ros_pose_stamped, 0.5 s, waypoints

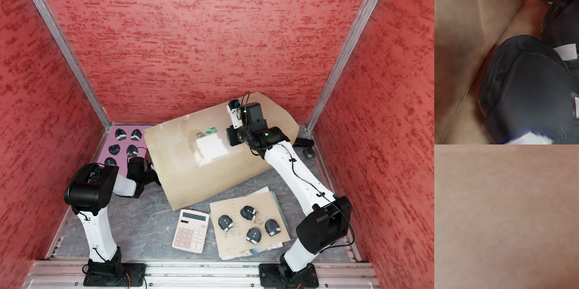R 428 -107 295, 71 33 -62, 42 -91 -1, 0. L 435 176 22, 67 -60 -45, -66 -75 1, 36. Camera -122 -45 878, 64 -1 -77, 0 -100 1
right_pose: {position: {x: 0.4282, y: -0.1067, z: 0.2946}, orientation: {x: -0.879, y: -0.191, z: -0.427, w: 0.097}}
right_gripper: {position: 0.0000}
left_pose: {position: {x: 0.4353, y: 0.1756, z: 0.0224}, orientation: {x: 0.796, y: -0.299, z: 0.491, w: 0.191}}
left_gripper: {position: 0.0356}

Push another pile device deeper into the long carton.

right_pose: {position: {x: 0.4258, y: -0.1075, z: 0.2821}, orientation: {x: -0.889, y: -0.194, z: -0.405, w: 0.090}}
left_pose: {position: {x: 0.4310, y: 0.1767, z: 0.0294}, orientation: {x: 0.799, y: -0.299, z: 0.483, w: 0.195}}
left_gripper: {position: 0.0353}
